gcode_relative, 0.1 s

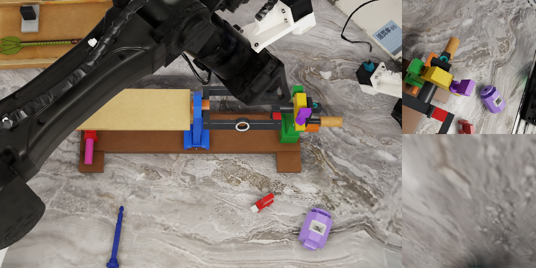R 344 -392 14, -12 -16 -98, 82 -58 0, 35. L 307 -121 204, -13 -69 -72, -78 -38 50, 27. Camera -4 -6 834, 36 -2 -93, 1 -100 3

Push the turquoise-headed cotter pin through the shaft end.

T1 G91 G1 X0.0 Y0.0 Z0.0 A0.0 B0.0 C0.0 S34.2
T2 G91 G1 X0.0 Y0.0 Z0.0 A0.0 B0.0 C0.0 S27.9
